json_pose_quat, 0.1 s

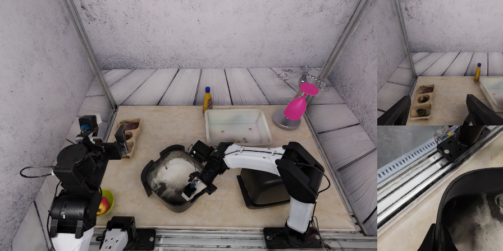R 122 61 108, -47 52 -71, 69 72 7, 5. L 214 302 419, 100 0 -9, 0 -100 0, 71. Camera -176 53 880, 65 2 -76, 0 -100 -3
{"right": {"position": [0.122, 0.061, 0.108], "rotation": [0.338, -0.333, -0.864, -0.171], "gripper": 0.005}, "left": {"position": [0.214, 0.302, 0.419], "rotation": [0.000, -0.737, 0.003, -0.676], "gripper": 0.071}}

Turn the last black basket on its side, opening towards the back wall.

{"right": {"position": [0.118, 0.090, 0.131], "rotation": [0.357, -0.418, -0.825, -0.130], "gripper": 0.000}, "left": {"gripper": 0.072}}
